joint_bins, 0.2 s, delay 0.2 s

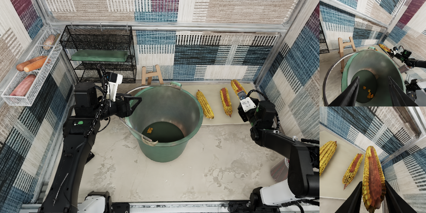R joints -4 83 38 29 1 -39, 436 -342 172, 95 -10 -30, 11 -79 60, 47. L joints -1 62 64 -25 46 -8, 317 177 343, 63 -73 -28, -60 -68 41, 59. Camera -147 94 885, 62 -2 -79, -2 -100 1

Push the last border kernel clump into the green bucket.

116 158 132 153 122 152 9 128 128 127 130 128 128 161
